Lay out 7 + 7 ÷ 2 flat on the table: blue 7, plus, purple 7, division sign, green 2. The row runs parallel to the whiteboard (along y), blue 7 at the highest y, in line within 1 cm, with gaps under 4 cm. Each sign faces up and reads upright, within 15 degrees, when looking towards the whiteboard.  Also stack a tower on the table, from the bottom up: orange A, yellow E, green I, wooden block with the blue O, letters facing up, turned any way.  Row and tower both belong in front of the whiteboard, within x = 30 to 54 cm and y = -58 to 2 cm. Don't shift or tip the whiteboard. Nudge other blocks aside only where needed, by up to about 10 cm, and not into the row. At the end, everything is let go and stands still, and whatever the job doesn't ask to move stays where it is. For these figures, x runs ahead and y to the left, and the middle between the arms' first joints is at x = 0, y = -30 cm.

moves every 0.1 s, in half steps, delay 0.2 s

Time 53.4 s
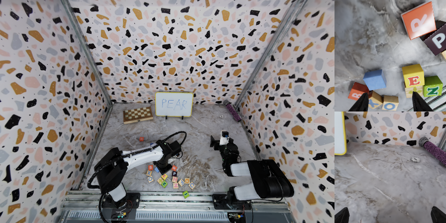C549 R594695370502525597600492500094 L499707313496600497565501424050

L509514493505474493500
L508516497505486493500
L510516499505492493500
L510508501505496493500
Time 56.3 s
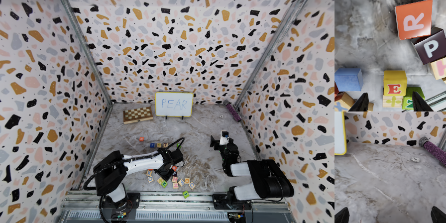C549 R594695370502525597600492500094 L501711309500600499577500436050

L498536496
L496538497
L493532495497500504500
L491528493497500506500
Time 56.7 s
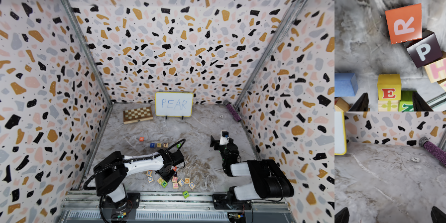C549 R594695370502525597600492500094 L503712309502600500576499435050

L487524492497500506500
L487524492497502506500
L487524492497502506500
L485524492497500508500
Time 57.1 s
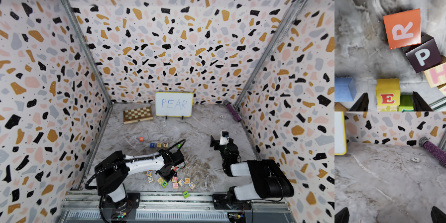C549 R594695370502525597600492500094 L504713310503600501576498435050

L487520492497500508500
L491512495
L496506499
hold
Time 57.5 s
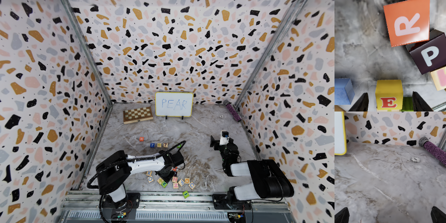C549 R594695370502525597600492500094 L502716308500600499576500435050

hold
hold
hold
L498500500500500500469
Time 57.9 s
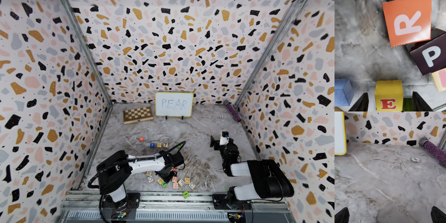C549 R594695370502525597600492500094 L502716309500600499576499435050

L498500500500500500469
L500500502500500500484
L498500500500500500492
L500500500500500500492
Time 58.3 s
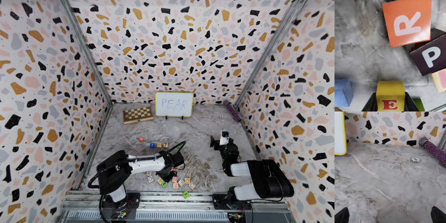C549 R594695370502525597600492500094 L502716309500600499576499435028

L500500500500500500492
L500472500
L500444500
L500424500
L506410503
L492426517501496496490
L477448527500490498490
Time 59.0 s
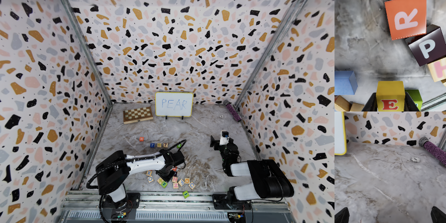C549 R594695370502525597600492500094 L503709309500600499576500435028

L446462565500478500490
L426462602500468498490
L416458628501462496490
L415458636503462496490
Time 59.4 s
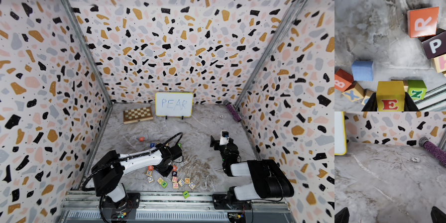C549 R594695370502525597600492500094 L495705317498600498584501445028

L417466636503464496490
L414480634502466498490
L410490634500464500490
L411494636500464498490
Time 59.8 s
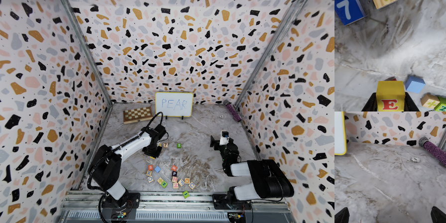C549 R594695370502525597600492500094 L478701343500600499596500473028

L418494629502466498490
L424496619502470498490
L446494583502480500490
L465494559502486500490
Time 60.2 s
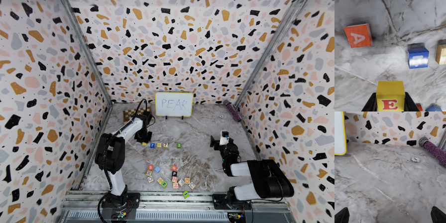C549 R594695370502525597600492500094 L465702363500600499600500493028

L480494533
L487496524
L489502522
L489508522
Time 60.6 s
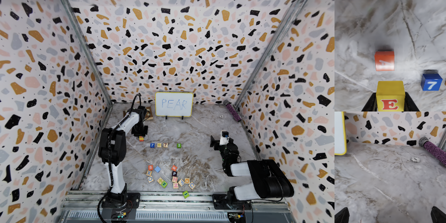C549 R594695370502525597600492500094 L461703370500600499600500500028

L492504519
L496498519
L498492518
L498490518
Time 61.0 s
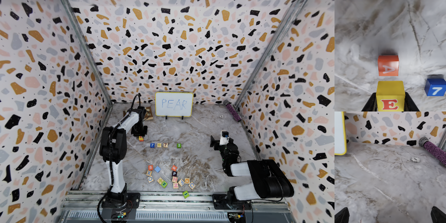C549 R594695370502525597600492500094 L460706370500600497600500500028

L498490516
L498490516
L498492514
L497494508
L499498504
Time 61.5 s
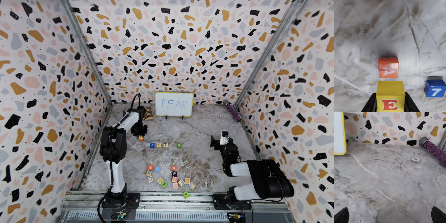C549 R594695370502525597600492500094 L459705372500600499600500500028

hold
hold
hold
L497512504
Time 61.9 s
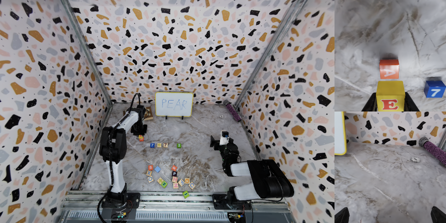C549 R594695370502525597600492500094 L459705372500600500600500499028

L493524511
L495534509
L497538506
L500532500
L499528494
L499522490
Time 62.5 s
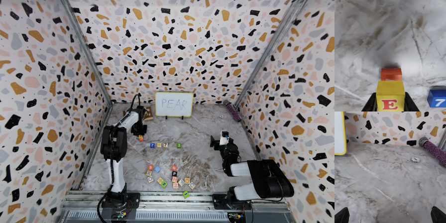C549 R594695370502525597600492500094 L459709374501600501600499500028

L499516490
L499514490
L498512488
L498512488
